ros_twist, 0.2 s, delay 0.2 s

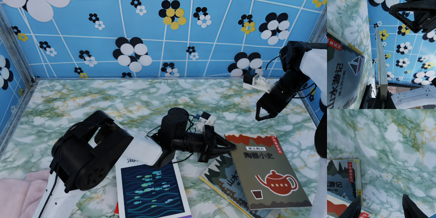R 432 -315 128, 12 19 -97, 73 -68 -4, 60. L 309 -189 114, -9 -99 -11, 0 -11 99, 4. Camera -101 12 716, 68 -1 -73, -1 -100 0

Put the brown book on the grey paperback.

right_twist: {linear: {x: -0.084, y: -0.065, z: -0.041}, angular: {x: 0.05, y: 0.05, z: -0.45}}
right_gripper: {position: 0.033}
left_twist: {linear: {x: -0.003, y: 0.002, z: -0.022}, angular: {x: 0.09, y: -0.02, z: -0.01}}
left_gripper: {position: 0.000}
